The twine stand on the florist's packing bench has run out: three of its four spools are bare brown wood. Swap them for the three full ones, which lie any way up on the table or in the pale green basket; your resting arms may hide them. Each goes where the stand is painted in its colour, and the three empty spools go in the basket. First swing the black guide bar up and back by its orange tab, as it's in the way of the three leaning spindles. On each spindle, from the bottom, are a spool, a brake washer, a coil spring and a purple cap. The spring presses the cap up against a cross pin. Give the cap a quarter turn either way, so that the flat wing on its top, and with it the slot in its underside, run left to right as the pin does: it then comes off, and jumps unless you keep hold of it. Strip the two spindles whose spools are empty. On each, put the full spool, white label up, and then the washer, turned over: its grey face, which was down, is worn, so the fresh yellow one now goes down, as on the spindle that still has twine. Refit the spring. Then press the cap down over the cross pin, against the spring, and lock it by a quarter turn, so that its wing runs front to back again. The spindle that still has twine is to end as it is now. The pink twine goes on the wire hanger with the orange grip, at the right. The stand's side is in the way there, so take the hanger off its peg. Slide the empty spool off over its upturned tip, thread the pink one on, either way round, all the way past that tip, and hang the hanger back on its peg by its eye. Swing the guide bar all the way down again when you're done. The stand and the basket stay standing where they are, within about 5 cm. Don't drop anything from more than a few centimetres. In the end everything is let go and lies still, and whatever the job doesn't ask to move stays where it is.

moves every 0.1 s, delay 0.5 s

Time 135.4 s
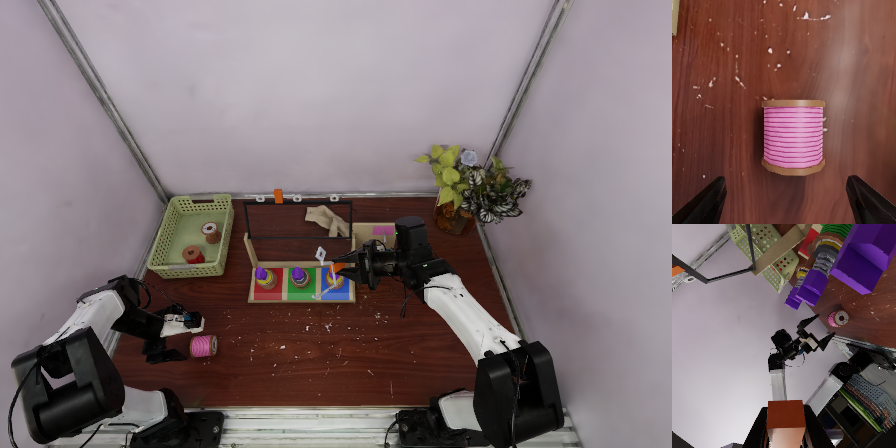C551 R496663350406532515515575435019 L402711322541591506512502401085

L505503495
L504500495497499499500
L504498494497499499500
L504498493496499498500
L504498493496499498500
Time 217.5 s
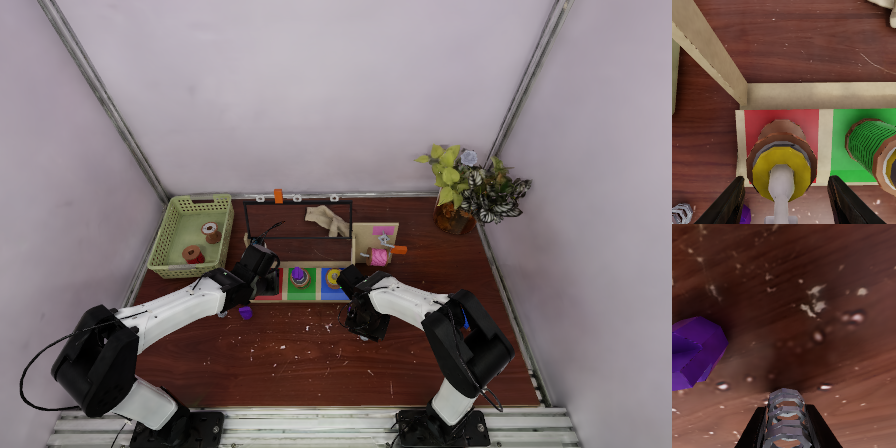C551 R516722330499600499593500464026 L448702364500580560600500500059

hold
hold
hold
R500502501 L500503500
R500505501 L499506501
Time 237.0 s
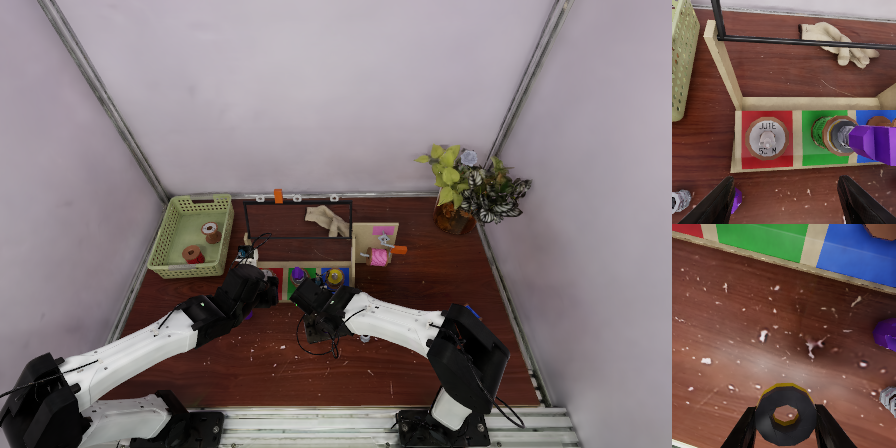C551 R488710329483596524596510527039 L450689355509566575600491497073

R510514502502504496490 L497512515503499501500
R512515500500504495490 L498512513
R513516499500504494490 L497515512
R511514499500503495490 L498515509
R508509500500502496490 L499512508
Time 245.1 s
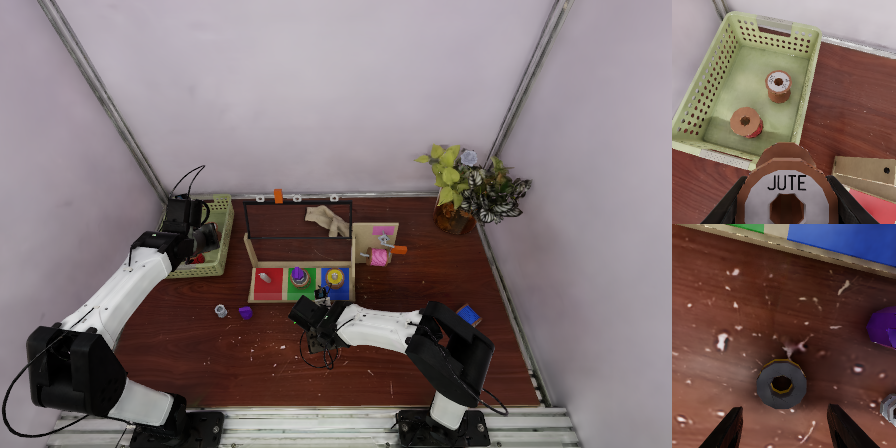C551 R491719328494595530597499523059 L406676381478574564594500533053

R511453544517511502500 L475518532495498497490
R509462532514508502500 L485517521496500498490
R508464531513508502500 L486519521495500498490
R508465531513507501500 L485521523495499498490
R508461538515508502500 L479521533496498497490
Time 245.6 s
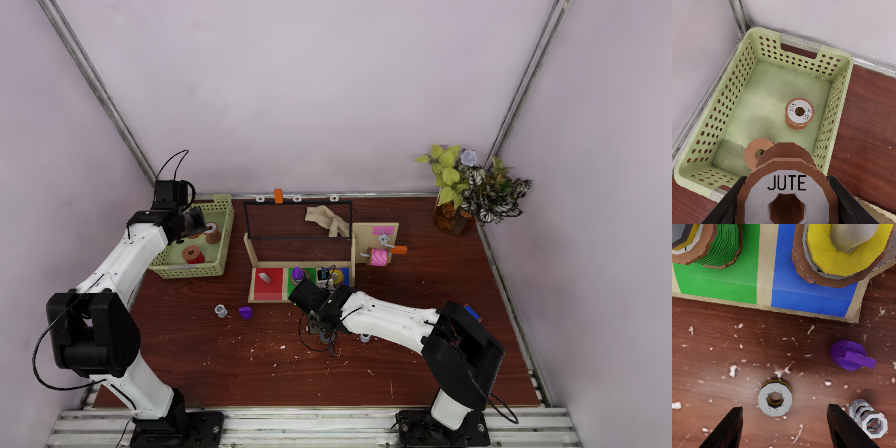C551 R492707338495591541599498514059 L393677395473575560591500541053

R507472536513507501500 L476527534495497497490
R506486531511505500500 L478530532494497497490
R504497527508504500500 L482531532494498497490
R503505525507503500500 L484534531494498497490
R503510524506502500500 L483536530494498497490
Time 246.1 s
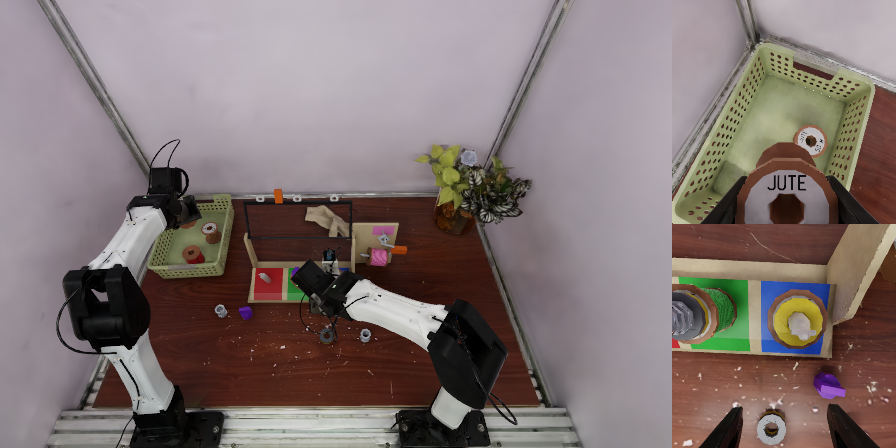C551 R494698349498585552600499505059 L385680406470576557589500546053

R503511520505502500500 L484536524494497497490
R503513519504501499500 L488545514493498497490
R502513519504501500500 L493551505493499497490
R502509516504501500500 L496545499494500497490
R502503511503501500500 L497544499496500497490
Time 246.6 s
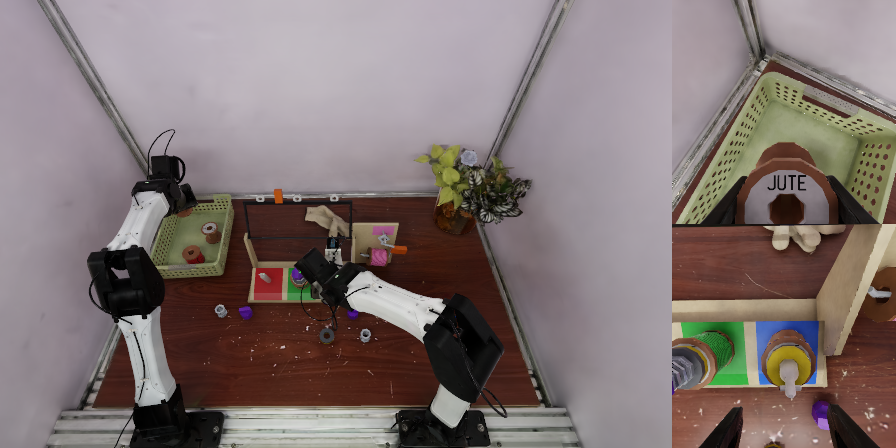C551 R495697358499581558600501500059 L376686422468577555586500551053

R502498508503501500500 L497542501498500498490
R502496507503501500500 L497541502
R503496506 L498534504
R503496506 L498525505
R503497505 L498524504
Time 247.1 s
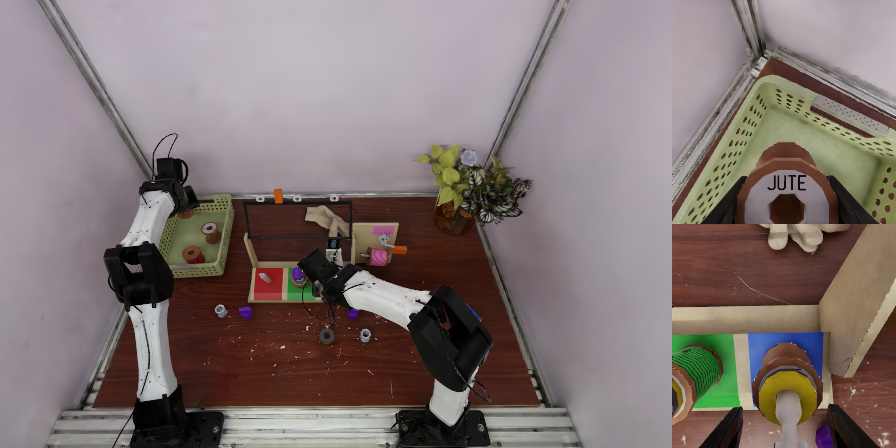C551 R496704363500580559600500500059 L372696427467580551585501553053

R503497504 L498527502
R502498503 L498529500
R501498502 L499529500
L499530500498500498490
L499532499497500498490
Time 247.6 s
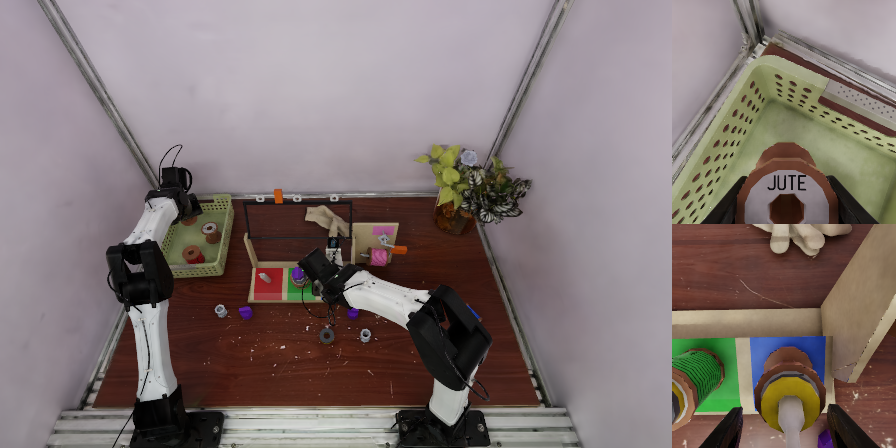C551 R495704364500580560600501500060 L372703427467580550585501553053

L498530498497500498490
L499528498497501498490
L499525497497501498490
L499523498497501498490
L499522498497501498490
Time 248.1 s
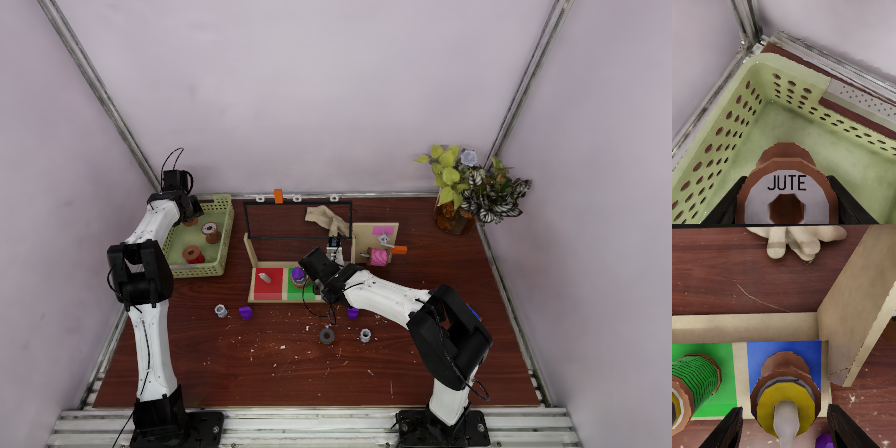C551 R496703365501579561600500499060 L372706428467579551585501553053

L499522498497501498490
L499521498497501498490
L500516498498501498490
L501507499
L502499501
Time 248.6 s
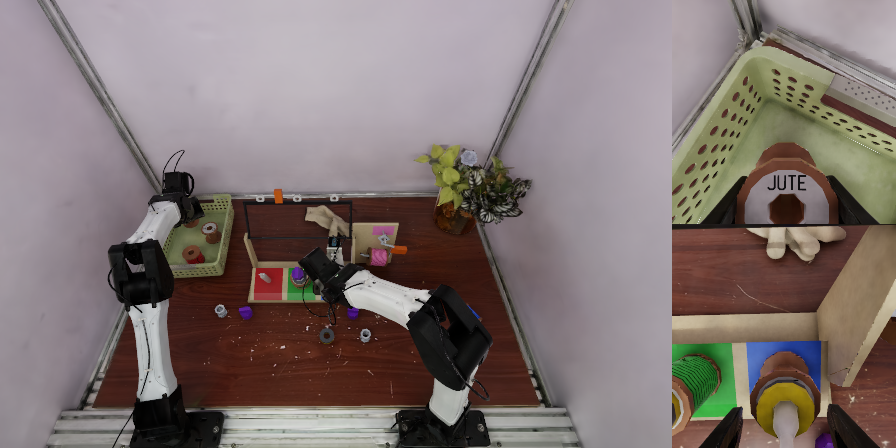C551 R496703365501579561600500499060 L372708428467579551585501553053

L501495502
L501495502
L500495501
L500496500
L500496501
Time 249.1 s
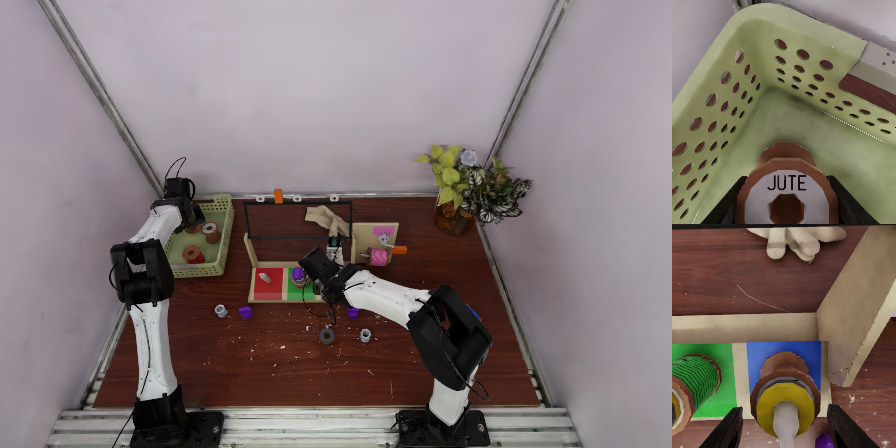C551 R496703365501579562600500499060 L372714427469582549585501553053

L500496500
L500496500
L500496500
L500496500
R501503501 L500496500
R501506502 L500496500
R501506502 L500497500
R500504501 L500497500
R500503500 L500497500
R500502500 L500497500
R499502500 L500497500
R500502500 L500497500
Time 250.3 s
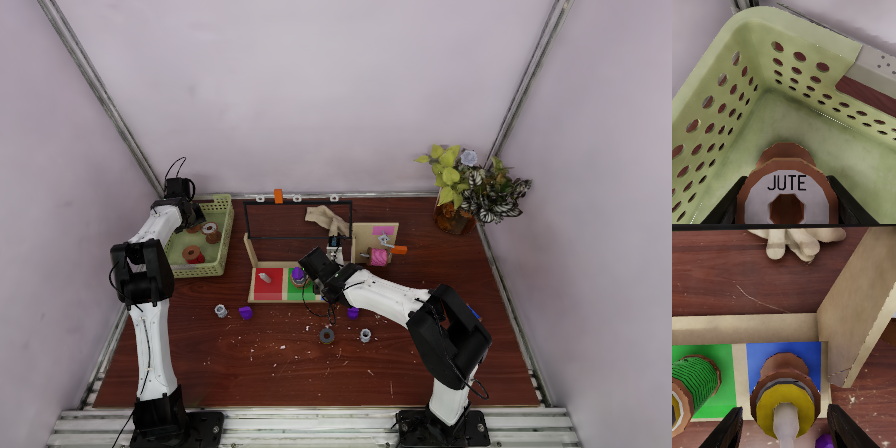C551 R496703365501579561600500499060 L372714427469581549585500553053

R500503500500499500460 L500497500
R500503499500499500460 L500497500
R501504498499499500460 L500497500
R500503498499499501462 L500497500
R500503498499500501462
R500503498499500500462
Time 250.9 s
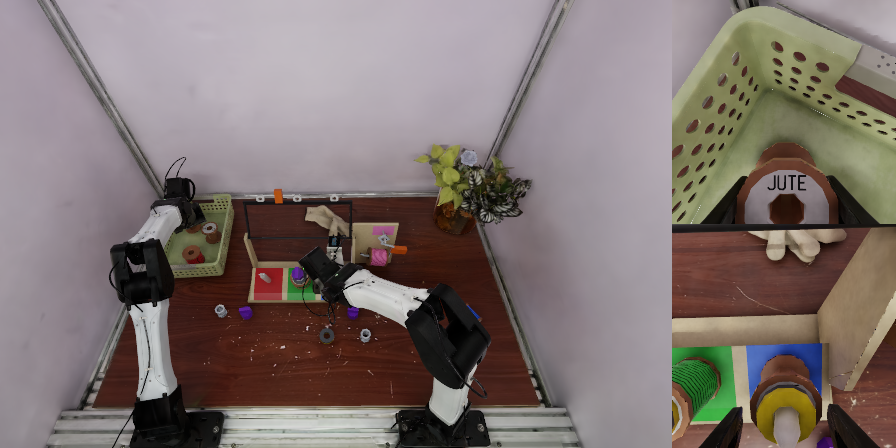C551 R496704366501579562600500498050 L372714427469581549585500553053

R498501497
R496499496499499500490
R497496495
R498493495
R499491495
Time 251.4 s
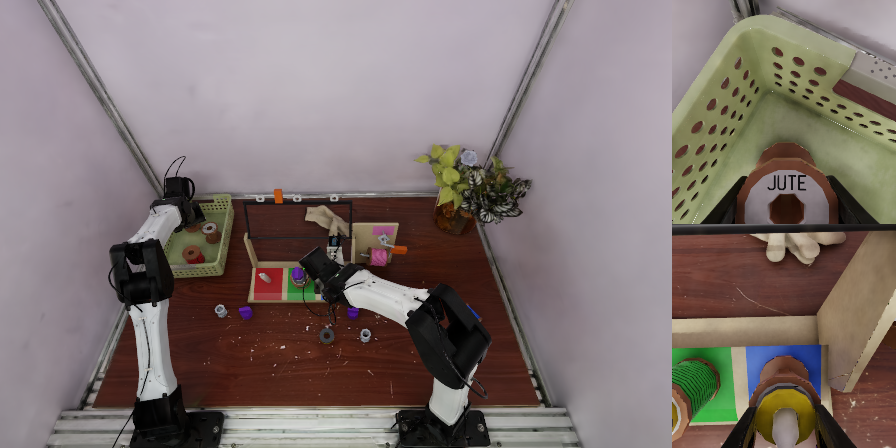C551 R496704366501578562600500499039 L372713428469581550585500553053

R498488494
R499485493
R499482492
R499480491
R499478490
R499479491
R499481492
R499484492
R499485493
R499485493
R499487494
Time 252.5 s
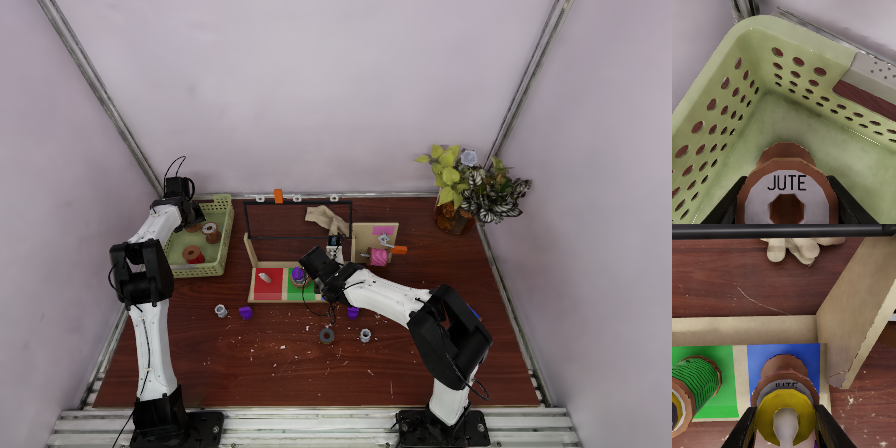C551 R496702365501579562600499499039 L372713428469581550585500553053

R499492496
R499497499
R500500501
hold
R500501502
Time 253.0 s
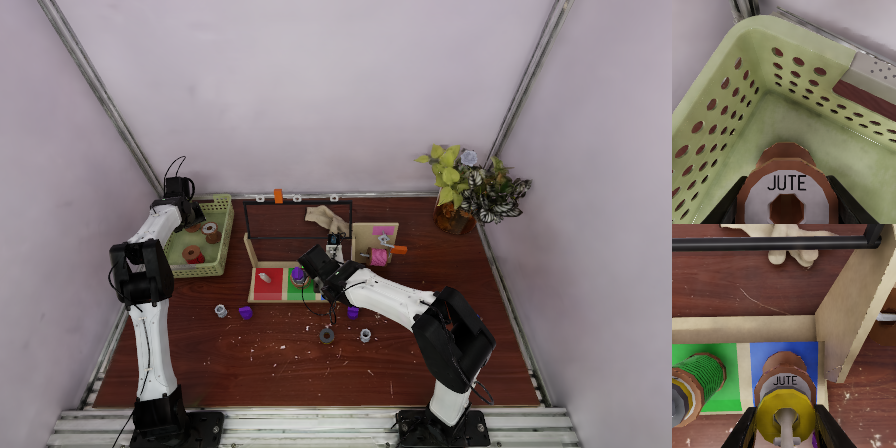C551 R496699364501579562600499499039 L372713428469581550585500553053

R500500502
hold
hold
hold
hold
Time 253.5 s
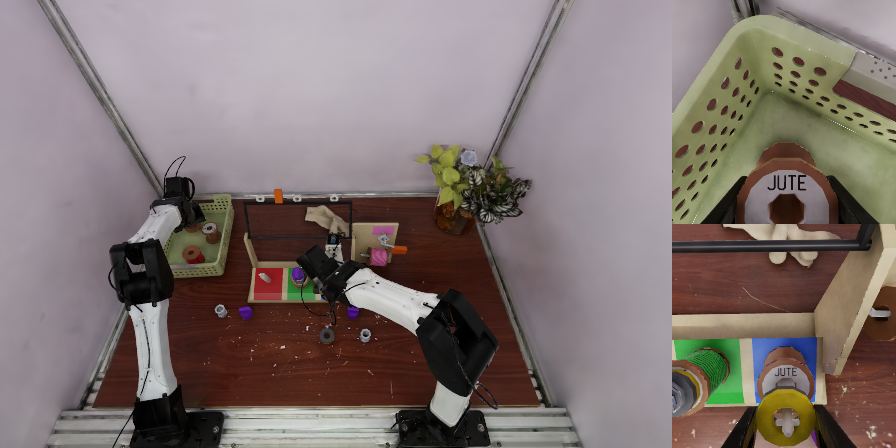C551 R496698363501579561600499499039 L372713427469581550585500553053

hold
R500498501
R500496500
R500494499
R500492498
R501490498
R501488497
R501487497
R500486497
R500489497
R500489497
R500490497
R500493498
R500494499
R500495499
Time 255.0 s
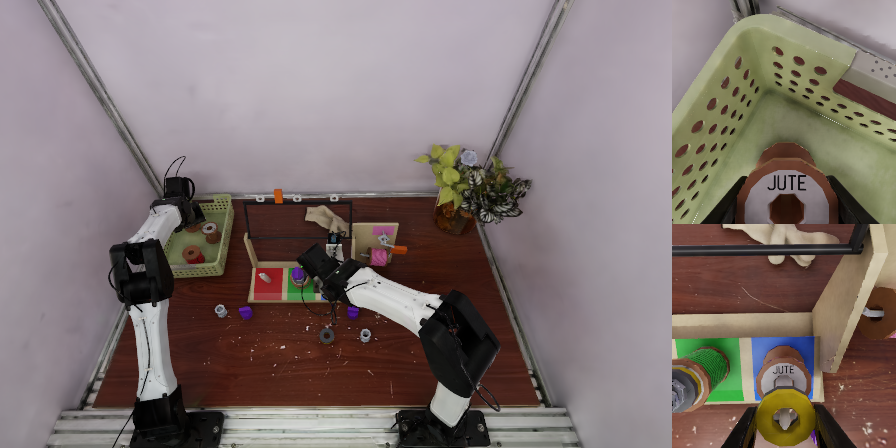C551 R496696362501579561600499499039 L372713427469581550585500553053

R500495499
R500496499
R500497500
hold
hold
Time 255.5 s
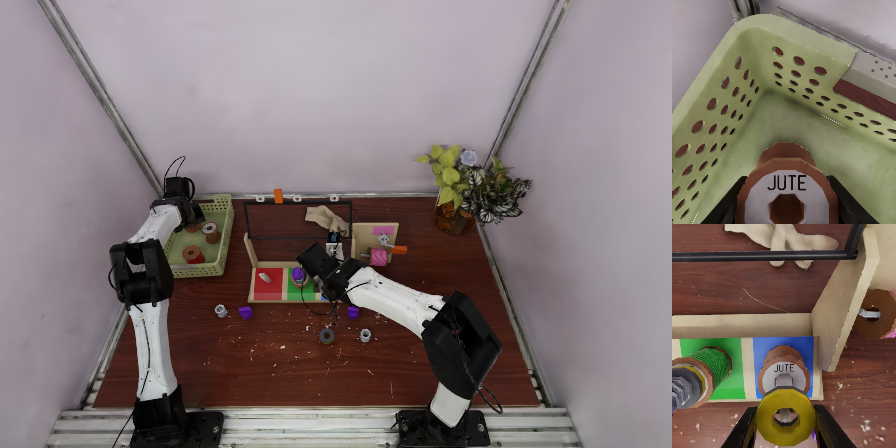C551 R496695362501579561600499499039 L372713427469581550585500553053

hold
hold
R501492497
R502484493
R516482487500497500490
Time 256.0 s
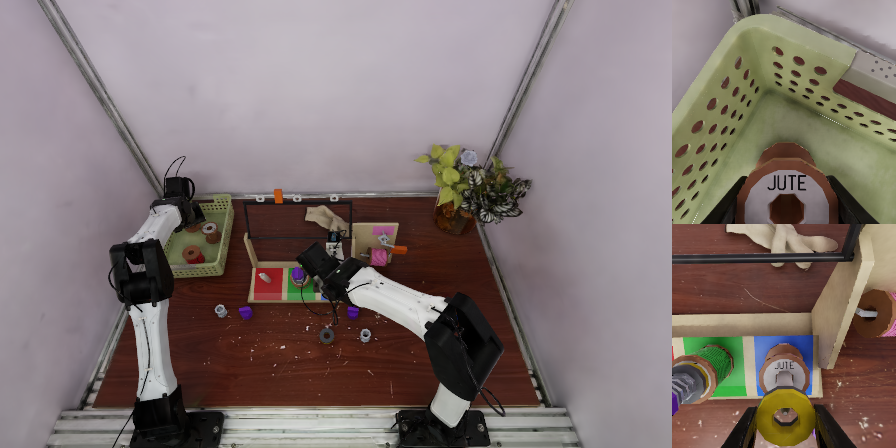C551 R496694361501579561600500500039 L372713427469581550585500553053

R529484483500494500490
R532494483499493499490
R535504481496491497490
R534509479494488496490
R537510476493486496490
R525508481494488497490
R521508482495488497490
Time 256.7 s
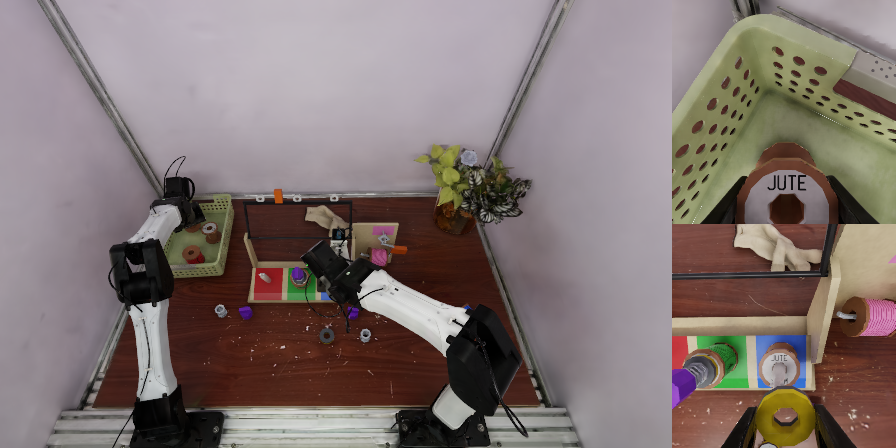C551 R500685358497577564600502501039 L372713427469581550585500553053

R519512482494488497490
R523515481493488497490
R521511483494489497490
R514510485495490498490
R507514487494491498490
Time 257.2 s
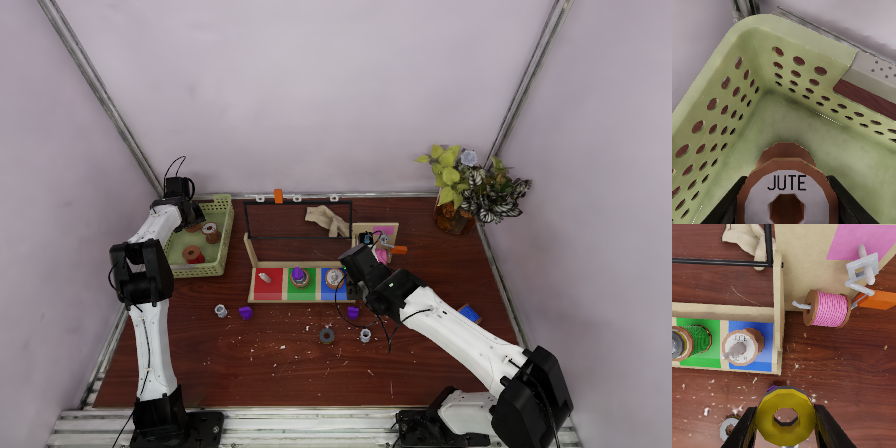C551 R514682352493577564600502509039 L372713427469581550585500553053

R506515489494492498490
R506515490494493498490
R507514490495493498490
R507512490495494499490
R506512490495494499490
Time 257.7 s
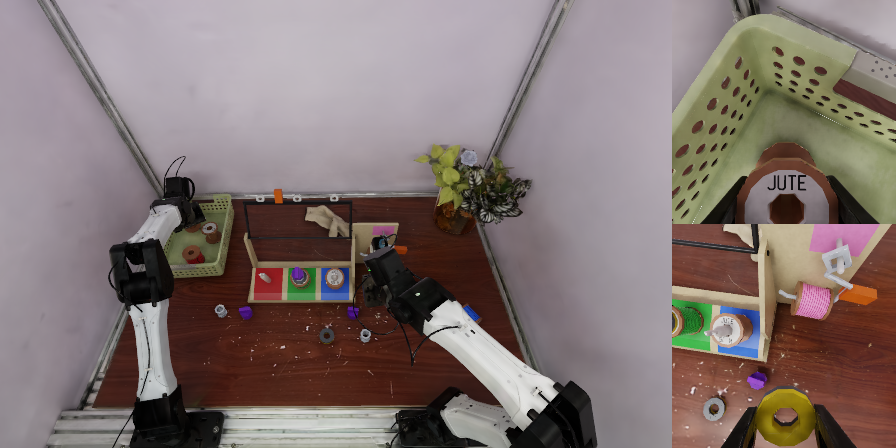C551 R523680347489578562599501517039 L372713427469581550585500553053

R506512491495494499490
R504514492495494499490
R502515493495495499490
R499515494495495499490
R498514495495496499490
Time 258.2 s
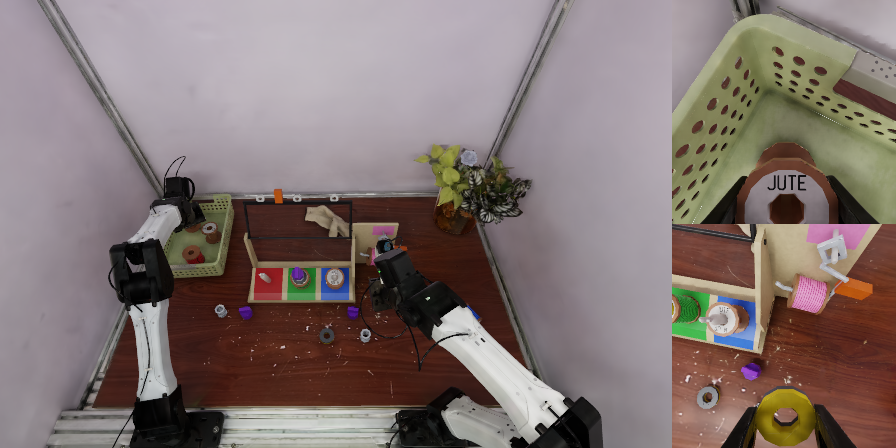C551 R526680345487578561598500521039 L372713427469581550585500553053

R498513496496497499490
R498513496496497500490
R499512497496497500490
R499507499498498500490
R499503501
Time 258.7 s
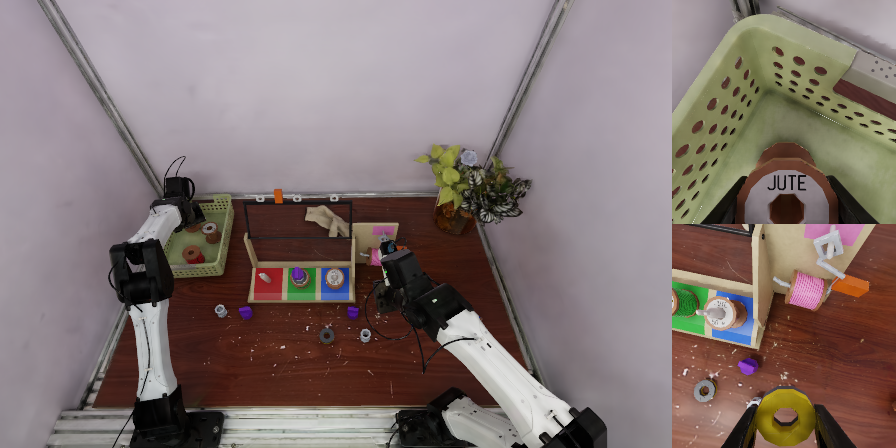C551 R528680344486579560597499523039 L372713427469581550585500553053

R498502501
R499501501
hold
hold
hold
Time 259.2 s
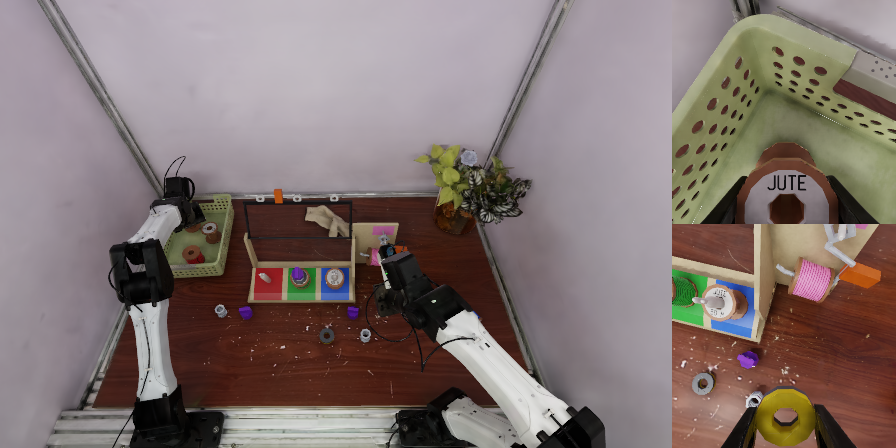C551 R528683342485581557597500526039 L372713427469581550585500553053

hold
hold
hold
R508496498 L500503500
R516492496 L500505501
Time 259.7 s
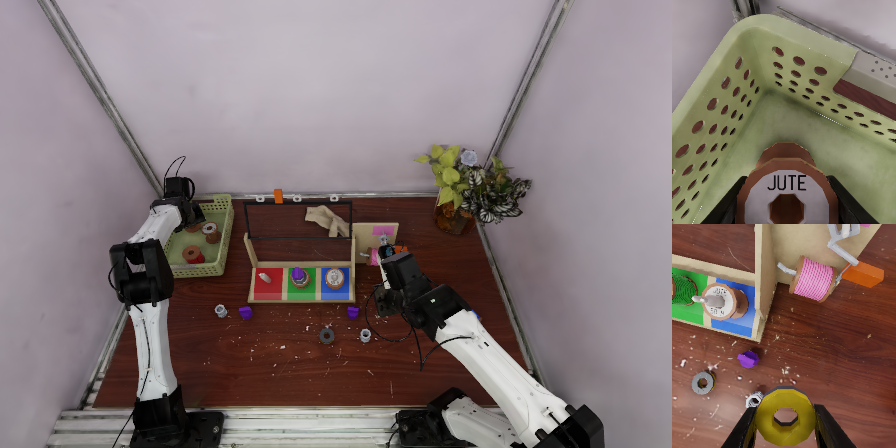C551 R527683342485581556596500526039 L372713427469581550585500553053

R527485492 L500505500
R534480487 L500505500
R526482487 L500505500
R524479487499496500490 L500505500500500500521
R525477486499495500490 L500505500500500500521
R525477487499496500490 L500505500499500500519
R519480487500495500490 L500506499
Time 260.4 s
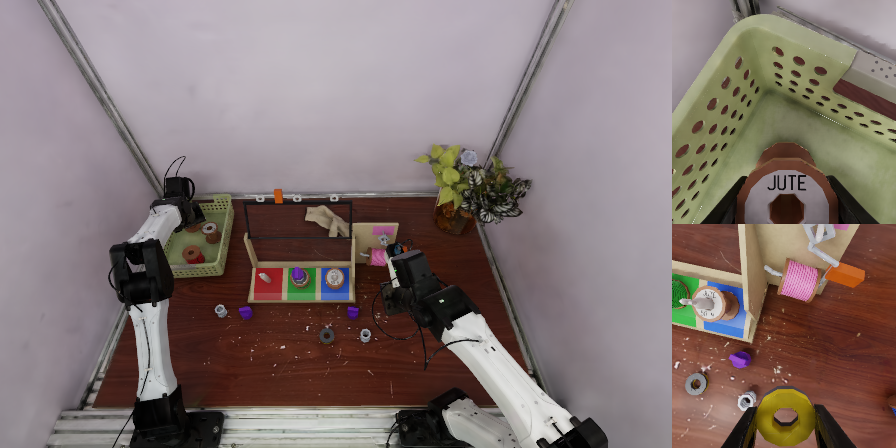C551 R533681343486581557597500523039 L372713427469581550585500553053

R505487489499493500490 L504493496
R499492491499494501490 L508482493
R496493494500495501490 L511469487
R497492496 L512455483
R498491497 L511454486
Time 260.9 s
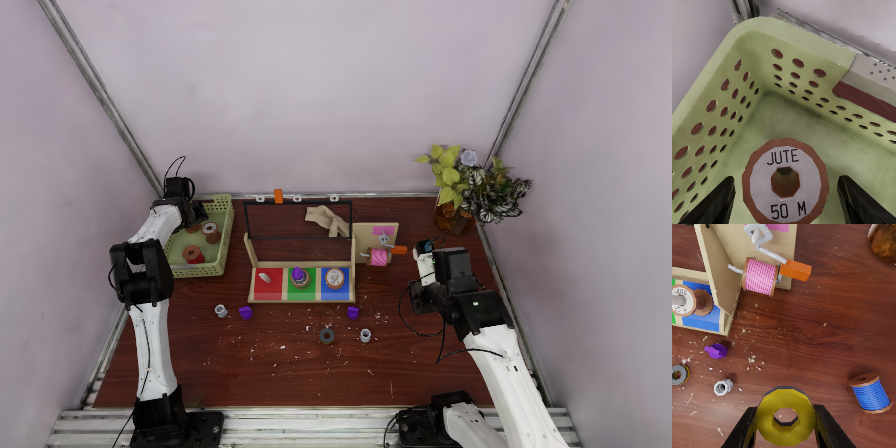C551 R546676340489581558598499520039 L372713428469581550585500553072

R499491497 L514455480503501500500
R499492498 L517463473502502500500
R499495499 L519470468
L522465472503503500500
L523462472504503500500
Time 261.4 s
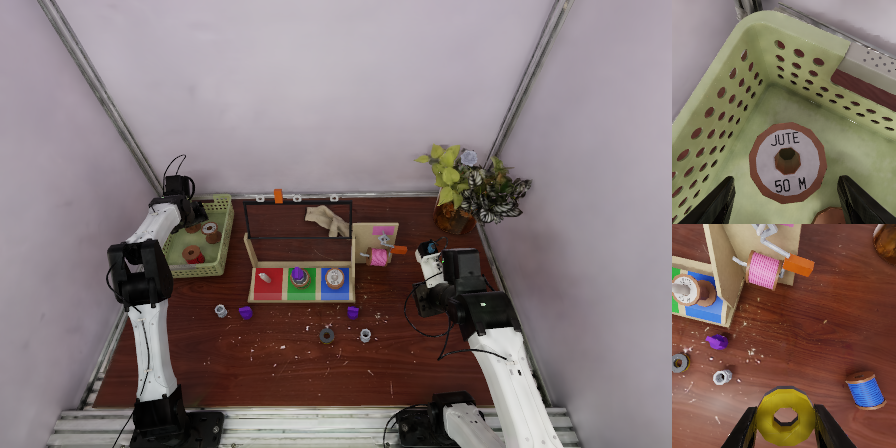C551 R548674338486582556597499525039 L373709425469582548585501553072

L523462470505503500500
L516469481505502500500
L516472481505502500500
L519475478504502500500
L524475469502503500500
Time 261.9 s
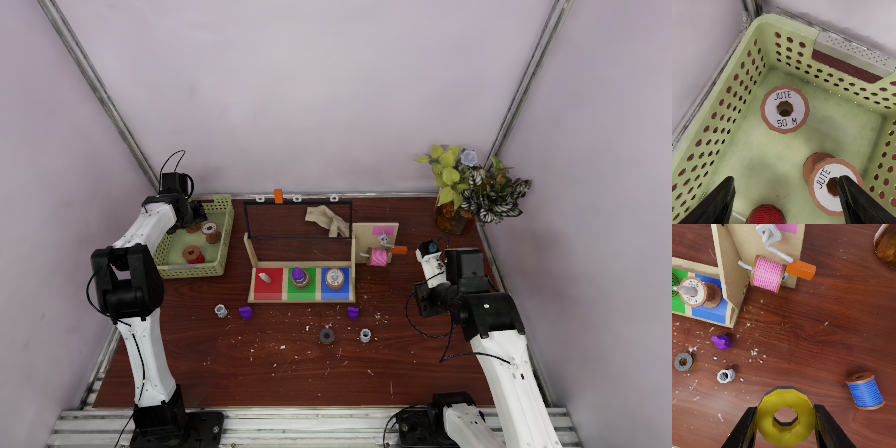C551 R547672337485581557596500526039 L380698414470582549587502550072

L519475479503502500500
L521474479504502500500
L523480475503502500500
L528484468501502499500
L523483478
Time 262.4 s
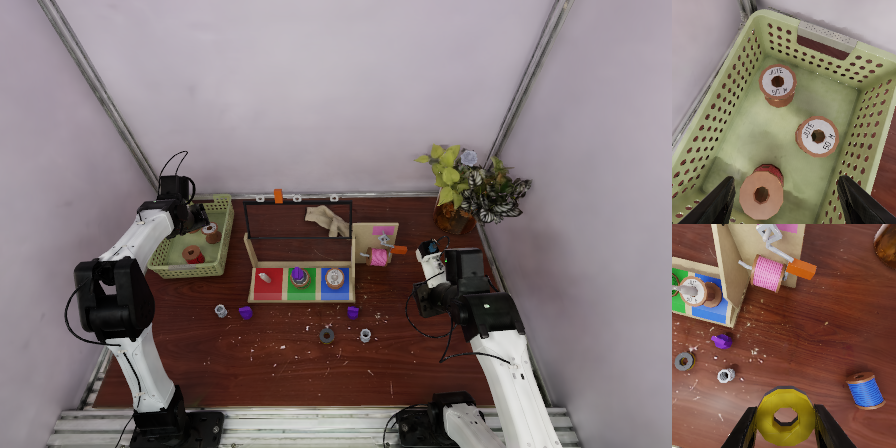C551 R547672337485581557596500526039 L387690404472581552589501546072

L523483479503502499500
L525487476502502500500
L531489470501502500500
L525487479
L525488480502501499500
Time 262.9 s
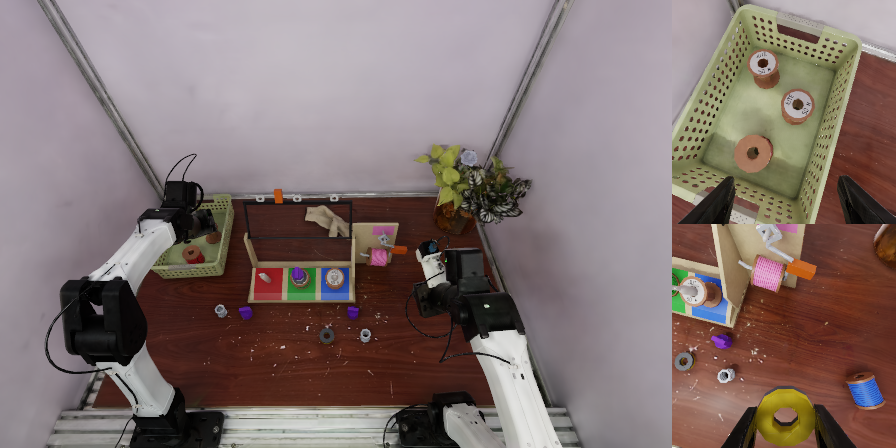C551 R547672337485581557596500526039 L398683395474579556591501541072

L526492478501501500500
L531495473501502500500
L525494478
L523493479501501500500
L525493478501501500500
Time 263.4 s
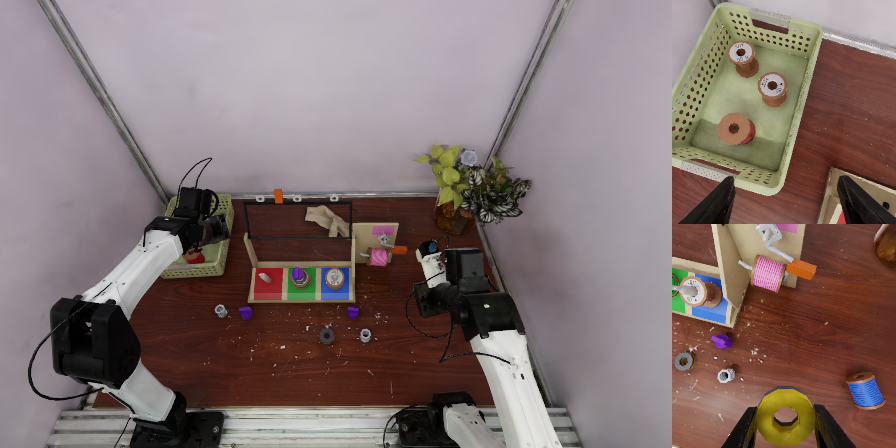C551 R547672337485581557596500526039 L410679387478577560594500535072

L531495474501501501500
L524495478
L522494479501500500500
L522494478501500500500
L528495474501501501500
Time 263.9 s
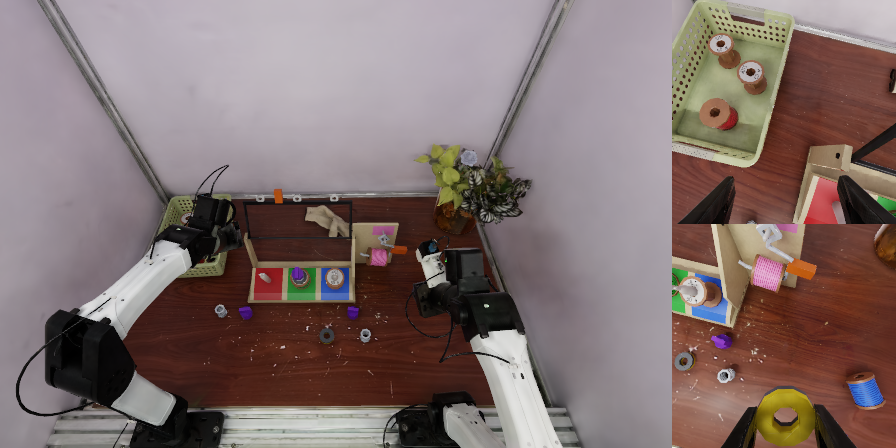C551 R547672337485581556596500526039 L421677381481576563595499530072

L522496478
L520496479501500500500
L520495478501500501500
L527494474501501501500
L521494479
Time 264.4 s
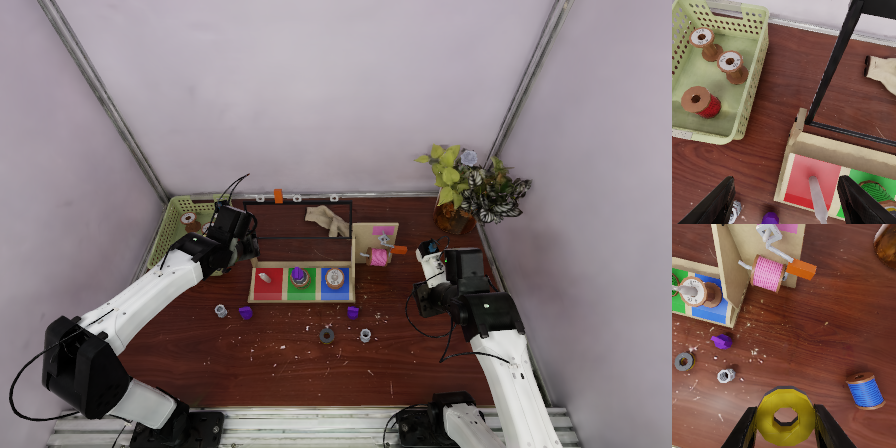C551 R547672337485581557596500526039 L435676373484574565597499525072

L519494481501500500500
L522493483502499501500
L530492481503501501500
L524493485
L523499488501500501500
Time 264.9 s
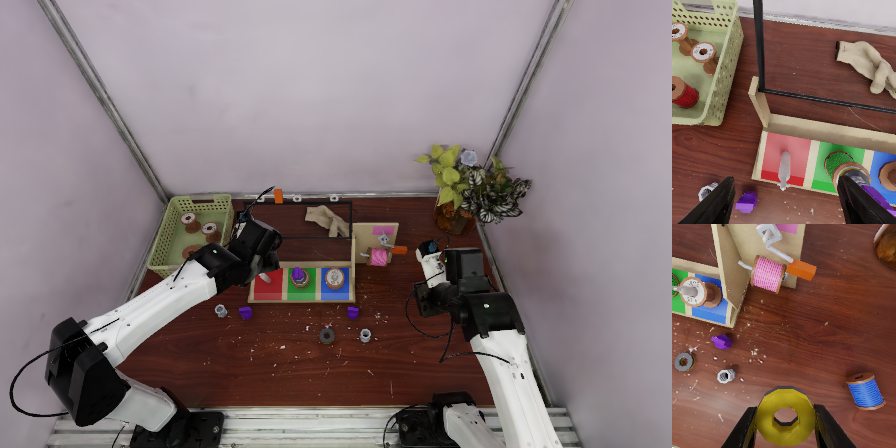C551 R547672337485581557596500526039 L448675365489573567598499517072

L525502490501499502500
L533503488502501502500
L526502490
L523505494502500501500
L526506498502500501500
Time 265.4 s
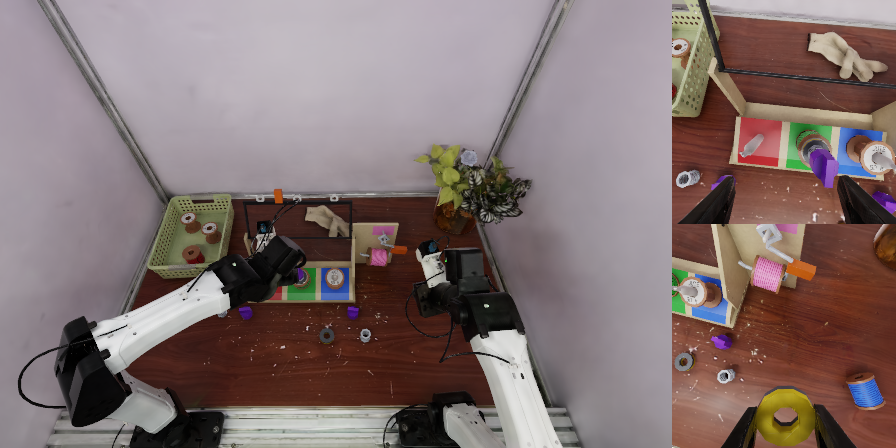C551 R547672337485581557596500526039 L461674358493572569599499512072

L535510499503501501500
L529507498
L528509501503501500500
L528509505503500499500
L536513507504501499500
